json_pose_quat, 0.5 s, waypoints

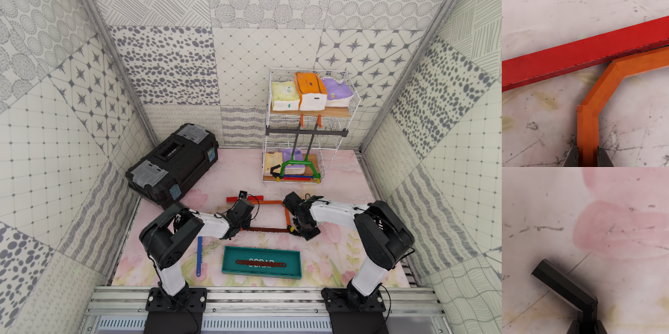R 246 -181 18, 11 -22 -97, -90 -44 -1, 12. L 322 93 17, 63 -13 -77, -21 -98 -1, 15. Camera -119 62 894, 63 -1 -78, 0 -100 1
{"right": {"position": [0.246, -0.181, 0.018], "rotation": [0.064, 0.840, -0.528, 0.108], "gripper": 0.012}, "left": {"position": [0.322, 0.093, 0.017], "rotation": [0.030, 0.934, -0.104, 0.341], "gripper": 0.015}}

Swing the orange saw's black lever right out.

{"right": {"position": [0.236, -0.177, 0.017], "rotation": [0.072, 0.805, -0.581, 0.100], "gripper": 0.000}, "left": {"position": [0.321, 0.094, 0.017], "rotation": [0.027, 0.934, -0.104, 0.341], "gripper": 0.000}}
